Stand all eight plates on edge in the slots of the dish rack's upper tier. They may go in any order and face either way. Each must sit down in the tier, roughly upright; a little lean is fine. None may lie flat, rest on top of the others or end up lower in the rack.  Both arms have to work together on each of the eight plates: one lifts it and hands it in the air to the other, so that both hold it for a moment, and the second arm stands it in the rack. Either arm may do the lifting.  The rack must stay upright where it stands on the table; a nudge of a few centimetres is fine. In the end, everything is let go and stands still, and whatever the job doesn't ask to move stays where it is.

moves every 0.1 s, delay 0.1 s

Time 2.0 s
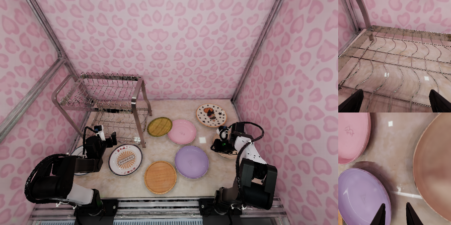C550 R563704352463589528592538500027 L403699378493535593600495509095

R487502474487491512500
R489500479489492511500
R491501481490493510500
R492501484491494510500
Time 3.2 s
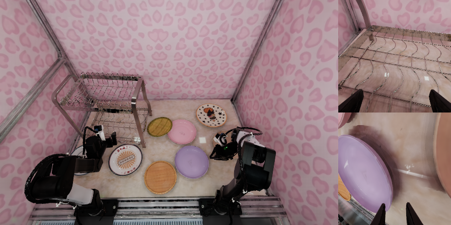C550 R561710341448586501586552501027 L403699378493535593600495509095

R494494494497499505500
R494494494497499505500
R494495495498499504500
R496496497498500503500
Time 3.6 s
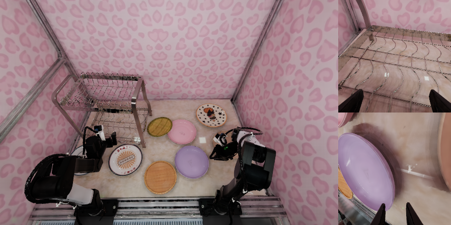C550 R560709341446584499584554501027 L403699378493535593600495509095

R497498498
hold
hold
hold
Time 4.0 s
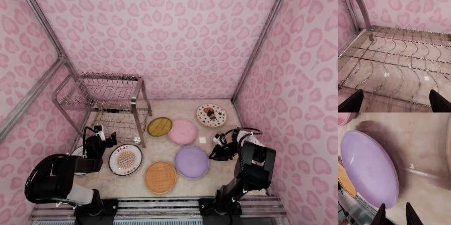C550 R559709340444583498583556500027 L403699378493535593600495509095

hold
R500504500
R499507499
R496513499501500501500
R492520498
R489523498
R489521500
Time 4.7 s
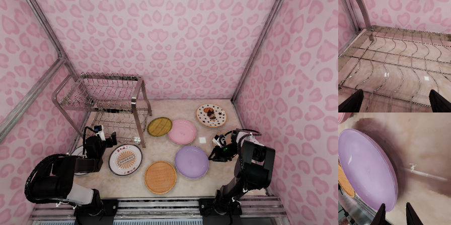C550 R558712339443582498582557500027 L403699378493535593600495509095

R490517503
R494511504
R495510503
R494510501
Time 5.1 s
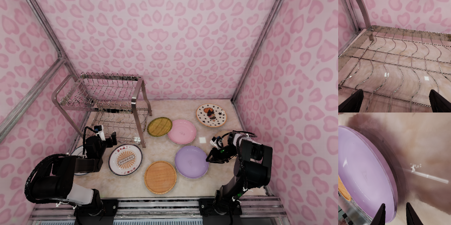C550 R556715339443582498582557501027 L403699378493535593600495509095

R492512499
R492512499
R494511500
R495510501
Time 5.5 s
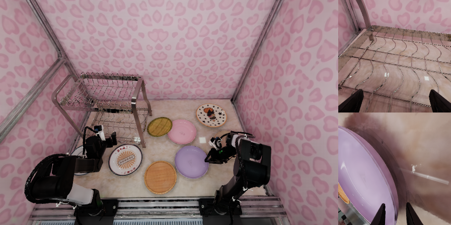C550 R554718339443582499582557501027 L403699378493535593600495509095

R496508500500501500487
R496507499500501500487
R497506499500501500493
R497505498
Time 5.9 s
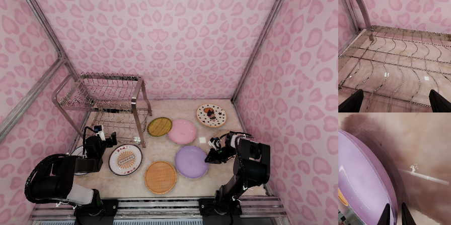C550 R553719340443582499582557501014 L403699378493535593600495509095

R497504498500501500486
R497504498499501500486
R498503499499500499495
R499502500500500499495
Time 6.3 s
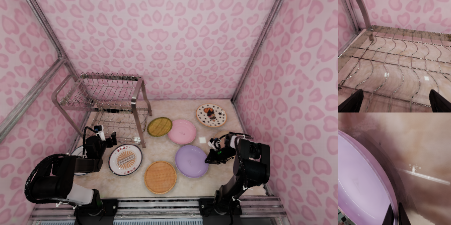C550 R553720339443582499582557500005 L403699378493535593600495509095

R500501500500500499495
hold
hold
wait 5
R501494499 L502501496497498499460
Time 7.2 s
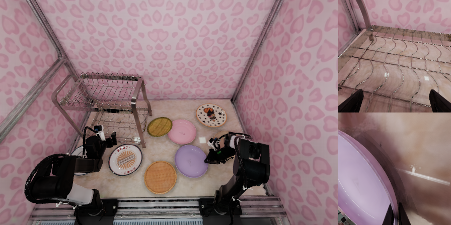C550 R552720340443582499582557500005 L403699377493535593600495509095

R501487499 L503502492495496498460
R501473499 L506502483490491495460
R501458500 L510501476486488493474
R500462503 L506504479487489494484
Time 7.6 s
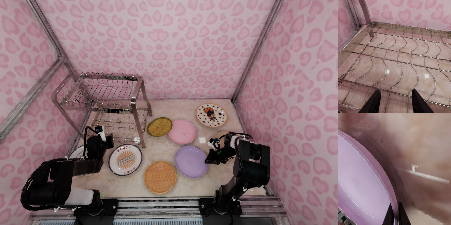C550 R553717339444583499583556500005 L405699375492540591599494512040

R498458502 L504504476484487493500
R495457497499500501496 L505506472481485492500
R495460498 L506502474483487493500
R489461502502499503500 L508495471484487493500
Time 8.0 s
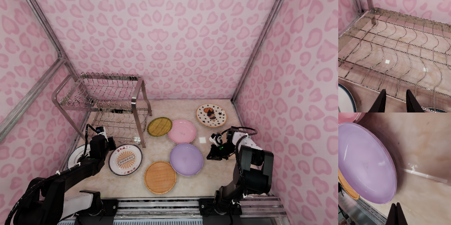C550 R553708340445583500583555501000 L409699369487551585598491520031

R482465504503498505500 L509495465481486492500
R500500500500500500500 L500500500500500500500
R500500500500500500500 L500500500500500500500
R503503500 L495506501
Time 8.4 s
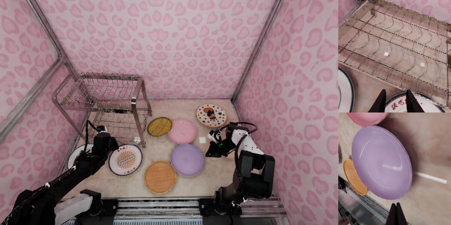C550 R550700341445583500583555505000 L415694364487559579595486526031

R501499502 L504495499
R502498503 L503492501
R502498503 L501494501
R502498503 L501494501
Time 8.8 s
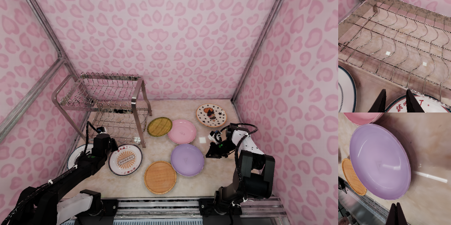C550 R550701340445583499583555503000 L413697364486560578595488527031

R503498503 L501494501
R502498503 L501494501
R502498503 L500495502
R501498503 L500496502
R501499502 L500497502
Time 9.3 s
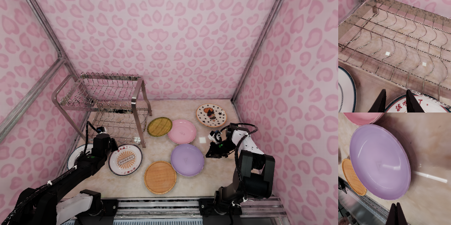C550 R551701340445583500583555503000 L413696364486560579596487527031

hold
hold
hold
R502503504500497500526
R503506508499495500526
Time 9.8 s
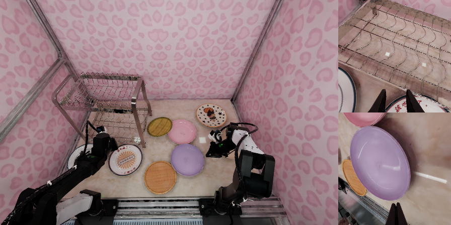C550 R551701341445584500583555504004 L413696364486559579596487527031

R504510513499492500518
R504512513500490500500
R503511511501490500500
R503509509501491500500
